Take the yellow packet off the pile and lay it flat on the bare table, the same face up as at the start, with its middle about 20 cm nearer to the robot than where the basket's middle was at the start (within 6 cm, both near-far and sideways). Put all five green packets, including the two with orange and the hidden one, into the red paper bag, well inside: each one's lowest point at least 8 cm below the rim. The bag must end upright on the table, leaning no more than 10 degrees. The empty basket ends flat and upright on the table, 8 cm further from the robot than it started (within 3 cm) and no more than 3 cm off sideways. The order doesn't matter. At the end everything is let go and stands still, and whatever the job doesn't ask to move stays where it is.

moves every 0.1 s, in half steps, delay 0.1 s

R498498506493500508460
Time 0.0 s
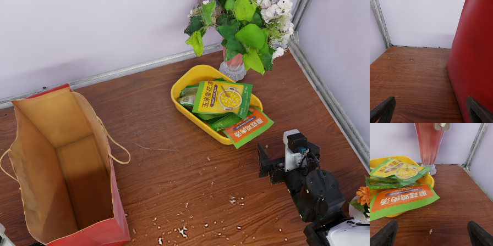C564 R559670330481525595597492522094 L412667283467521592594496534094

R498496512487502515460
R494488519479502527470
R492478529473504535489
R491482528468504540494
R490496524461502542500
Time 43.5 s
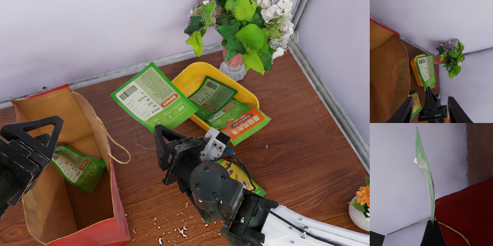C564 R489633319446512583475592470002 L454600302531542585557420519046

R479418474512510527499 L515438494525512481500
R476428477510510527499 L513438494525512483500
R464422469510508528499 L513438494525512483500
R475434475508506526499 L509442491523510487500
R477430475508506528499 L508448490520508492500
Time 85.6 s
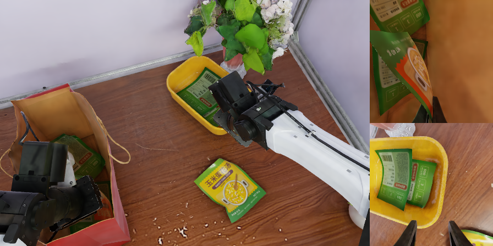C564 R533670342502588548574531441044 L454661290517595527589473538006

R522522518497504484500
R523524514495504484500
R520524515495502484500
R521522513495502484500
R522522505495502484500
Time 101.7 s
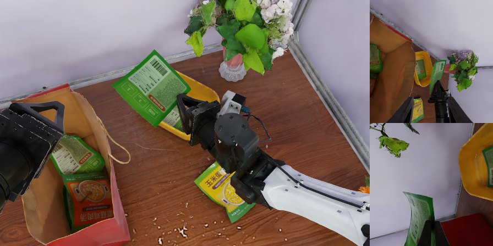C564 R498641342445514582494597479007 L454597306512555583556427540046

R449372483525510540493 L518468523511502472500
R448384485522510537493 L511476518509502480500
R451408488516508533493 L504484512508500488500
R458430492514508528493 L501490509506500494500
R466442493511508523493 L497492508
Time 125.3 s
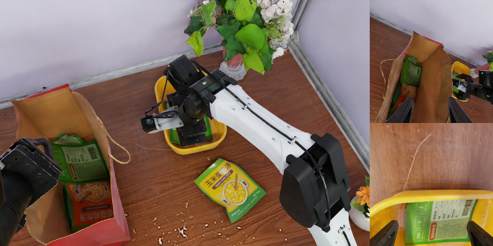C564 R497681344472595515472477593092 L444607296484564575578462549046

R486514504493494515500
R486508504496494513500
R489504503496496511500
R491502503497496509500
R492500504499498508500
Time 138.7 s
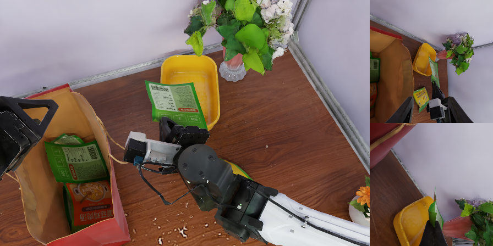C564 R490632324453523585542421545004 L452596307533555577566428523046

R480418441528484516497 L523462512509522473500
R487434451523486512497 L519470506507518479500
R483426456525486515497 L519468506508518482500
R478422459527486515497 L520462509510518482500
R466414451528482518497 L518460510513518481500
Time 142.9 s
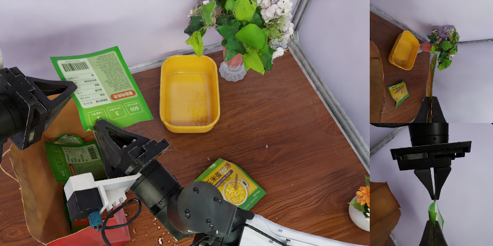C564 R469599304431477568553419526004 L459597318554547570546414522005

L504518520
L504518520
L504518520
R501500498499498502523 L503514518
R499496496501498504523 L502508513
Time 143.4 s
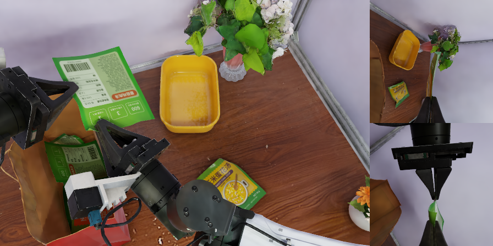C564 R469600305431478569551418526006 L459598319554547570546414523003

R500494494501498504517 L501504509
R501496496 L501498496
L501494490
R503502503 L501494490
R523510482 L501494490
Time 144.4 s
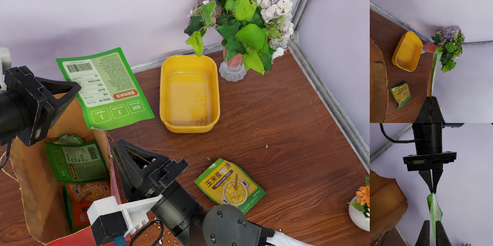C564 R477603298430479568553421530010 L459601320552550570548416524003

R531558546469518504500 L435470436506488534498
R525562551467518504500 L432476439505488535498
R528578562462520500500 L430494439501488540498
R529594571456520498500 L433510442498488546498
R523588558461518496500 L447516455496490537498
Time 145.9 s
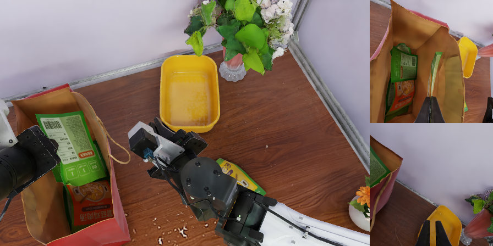C564 R487626320448513585572453551010 L443623306508577563582459540003

R504576537468514496500 L479554520494488523498
R500580538466514495500 L479568525490488524498
R499582542463514496500 L482580528486488523498
R495594547457516496500 L482596530481488519498
R492602550453516497500 L480598529480486516498
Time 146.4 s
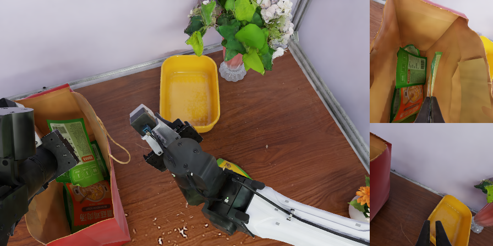C564 R486634327454526585577465553010 L443633308495580560585472545003

R494588536461512496500 L480570521485488512498
R495596534458514494500 L480570521484488509498
R492602535453514495500 L480576523482486504498
R492586531461512496500 L482562522484488503498
R497598533458514494500 L482560522484488503498
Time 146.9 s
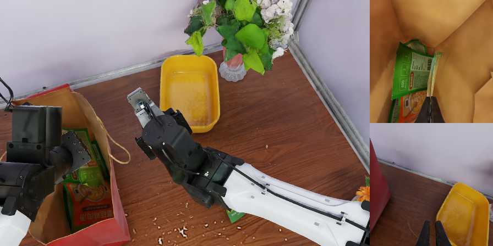C564 R483644335459542581583480552010 L442648312488585551584482551003

R496610532453516495500 L481546519487488502498
R495592528462512494500 L483528513491490503498
R499606527462512494500 L484520505492490504498
R504616525461512491500 L482514496492492504498
R499608527465510492500 L482508496494492504498
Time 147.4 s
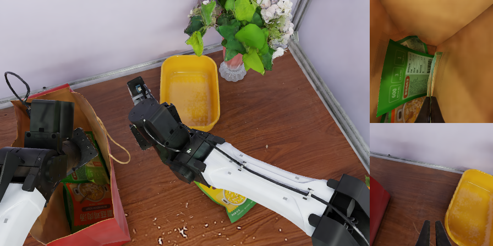C564 R479656343463557573587495548010 L442657316488589545582484555003

R503610524472508491500 L482508496494494504498
R510606514478506489500 L482508496494494504498
R509596511485504489500 L485508495494494504498
R507584511489504490500 L487510496495496503498
R508566513492502493500 L491506497
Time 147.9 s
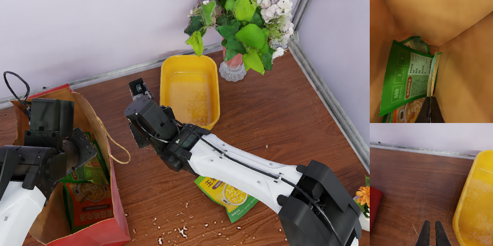C564 R477669346466566567589500545010 L441657316485589543581486556003

R508554515496502494500 L496502499
R507548517497502495500
R508552515496502494500
R508558513494502492500
R509560511494502492500
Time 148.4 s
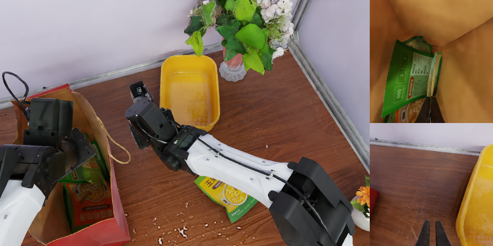C564 R476673347465566566589501545010 L440658316485589542581487557003

R510556514496502492500
R508552513496502492500
R511546512496502492500
R511544510496502492500
R512538508496502492500
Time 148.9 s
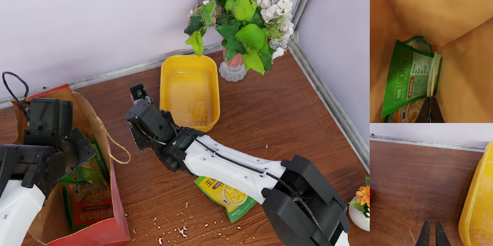C564 R476677348466567566589501545010 L440658316485589542581487557003

R512538508496502492500
R512538508496502492500
R514538509496502492500
R513534506496502492500
R509522505498502493500
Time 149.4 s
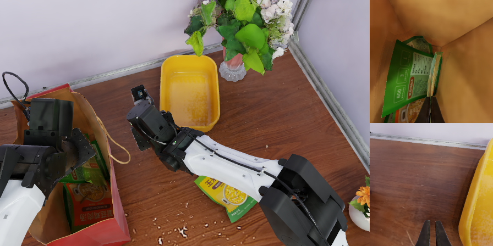C564 R477680348467568566589500545010 L440658316485589542581487557003

R504508501
hold
hold
hold
R505502497
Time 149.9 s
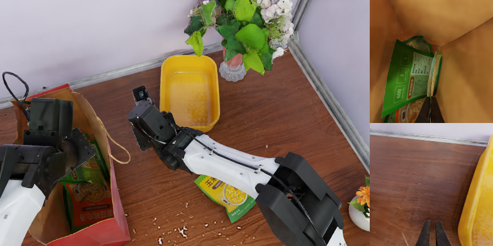C564 R477681349468568565590500544010 L440658316485589542581487557003

R505502497
R504502499
hold
hold
hold
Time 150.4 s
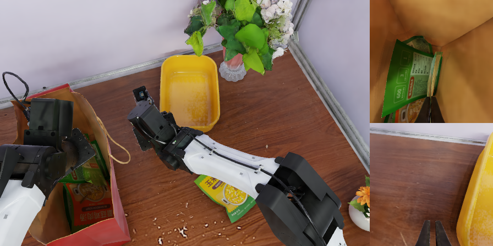C564 R478682349469569566590499544010 L440658316485589542581487557003

hold
R509498503 L500500500500500500524
R517496506 L500500500500500500524
R535496503499496502500 L503476492508502503517
R551496504499494502500 L506450483514506503500
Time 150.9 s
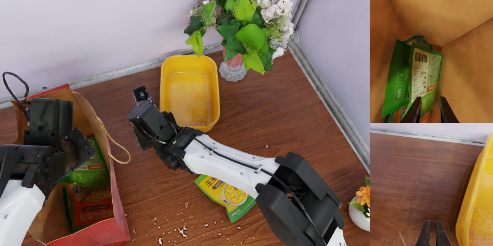C564 R478682349469569566590498544010 L440658316485590542581487557025

R554484503501492504500 L509424473520508503500
R538458506505490510500 L511396466527510503500
R521442507509490516500 L514384471531510502500
R517442506509488516500 L516386470531508502520
R520450503508488515500 L517396468530506499520
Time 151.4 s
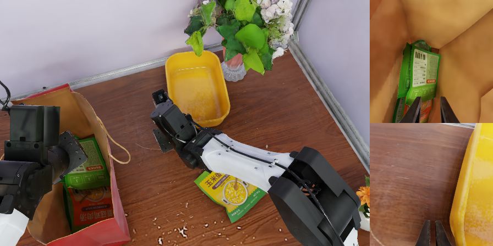C564 R490687349473573563589495545010 L439648311485586549582484554026

R522458503506488513500 L517412468525504500511
R527460503506488513500 L516410465526502498500
R525460502506488513500 L516406463527500496500
R523458501506488513500 L517410461525498496500
R518458502506490513500 L516410459525494494500
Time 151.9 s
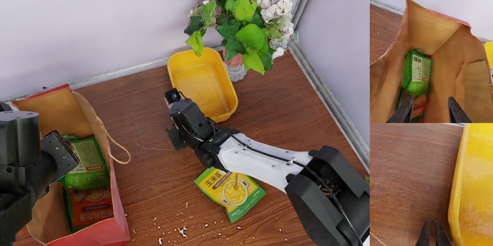C564 R498686350469573561587496548010 L441631306485578561583477550046

R512458502506490513500 L513416460523492493500
R506460500506490513500 L512420464521492492500
R502460501507490511500 L508424469519494494500
R498462499507492511500 L508438477516496495500
R496462501507494511500 L508446477516496495500
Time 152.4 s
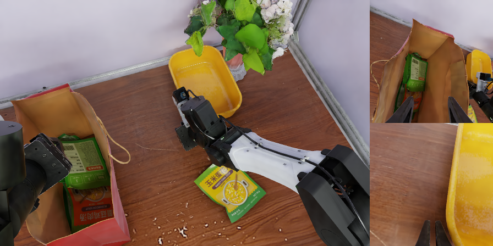C564 R502686350467573560586497551010 L443618301484571569581470550046

R494462500507496511500 L509450478515496494500
R492462499506496513500 L509450478515496494500
R494462500506496513500 L509448478515498494500
R494462500507496511500 L507450479515498494500
R493464502507496511500 L507450479515498494500
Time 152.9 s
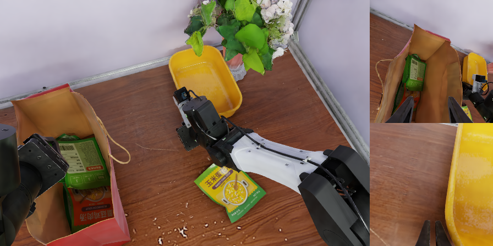C564 R503685350466572560585497552010 L443614299483569571580467551046

R491476501504498508500 L507450479516498495500
R496494501 L509454480514498496500
R499508497 L508458482514500496500
R501510498 L507464485512500496500
R503510499 L506468487512500496500
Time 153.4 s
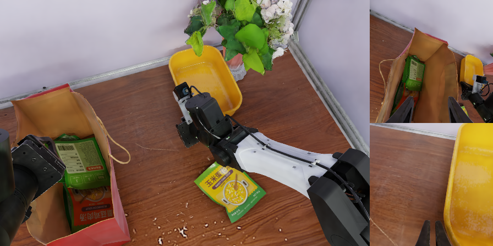C564 R502680350461568562585499553010 L443611298483567572579466551046

R503510499 L506470487509500497500
R503510499 L506470487509500497500
R503508499 L506470487509500497500
R503508499 L506472489509500497500
R503508499 L502478494507500498500
R501508498 L501490498
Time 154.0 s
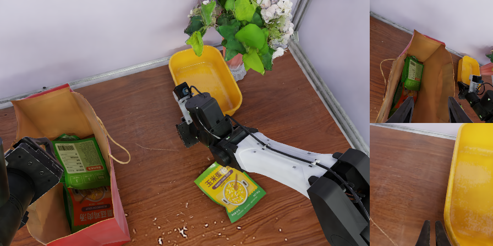C564 R502680350461568562585500553010 L444608296484565574578463550046

R503508499
R501508498 L501506504
R501508498 L501506504
R501508498 L501506504
R501506498 L501506504
R501506498 L501504504
R500506500 L501506504
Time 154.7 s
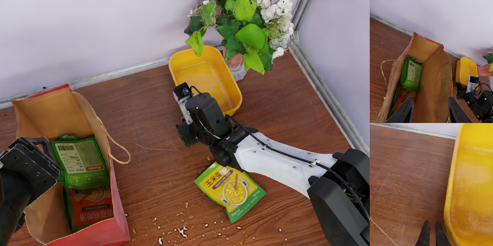C564 R502680350462569562585500553010 L444606296484564575578462549046

R500504500 L501504503
L501504503
L501506503
L501506503
L501506503
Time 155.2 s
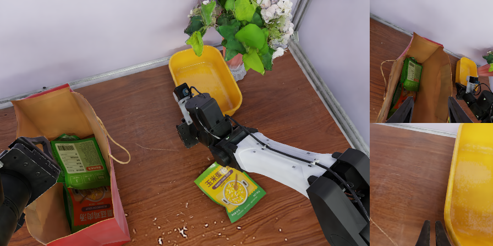C564 R502681350462569562585500553010 L444606296484564575578462549046

L501506503
L501506503
R494494492 L499506502
R489488484 L499506502
R486472466
R489456452
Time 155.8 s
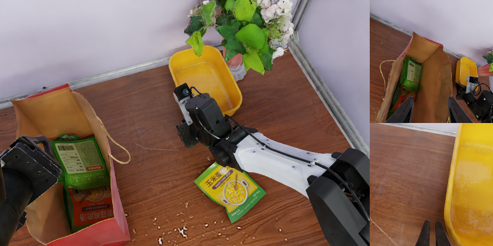C564 R502681350462570561585500553010 L444607296484564575578462549046

R494430435
R505402428506500502500
R510392438509502503500
R514402446508504503500
R515440463504506499500
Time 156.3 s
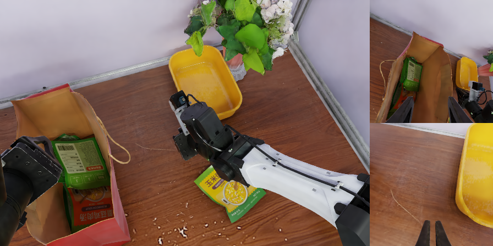C564 R500671338460569560584501555010 L444607296484564575578462549046

R516474476501504496500
R515490486501504496500
R513490492
R510484495
R508480496506504500500
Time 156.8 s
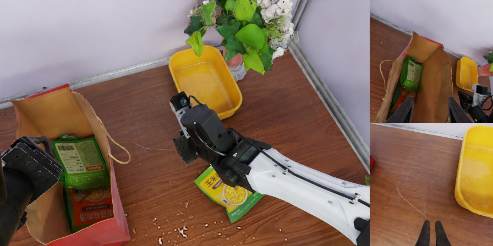C564 R501668335461570560584500554010 L444607296484564575578462549046

R506480496506502502500
R501478496
R498484499
R497492501
hold
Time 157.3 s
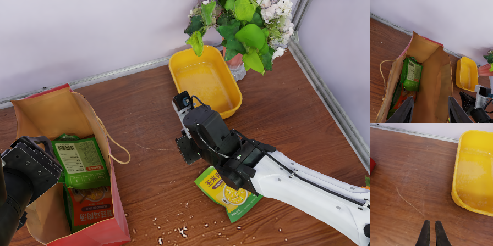C564 R502665334462569562585499553010 L444607296484564575578462549046

hold
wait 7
R498502499500500500540
R498502499500500500540
R498502499498500499531
R500504500498500499511
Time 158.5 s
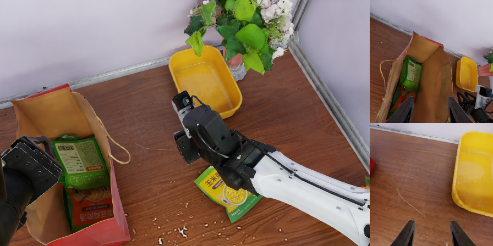C564 R502665334462568562585499553049 L444607296484564575578462549046

R500504500498500499506
hold
hold
hold
hold
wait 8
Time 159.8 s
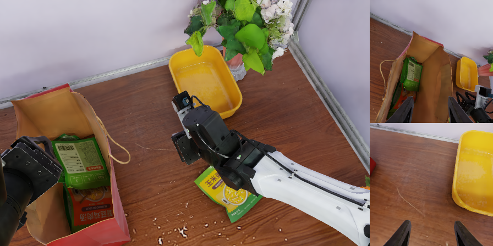C564 R502665334462569562585500553059 L444607296484564575578462549046

hold
hold
hold
hold
hold
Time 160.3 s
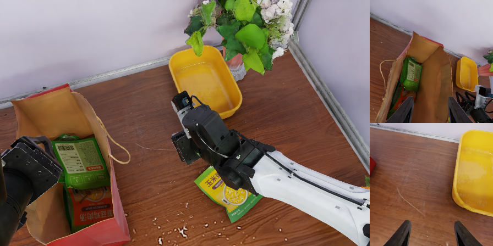C564 R502665334462569562585500553059 L444607296484564575578462549046

done
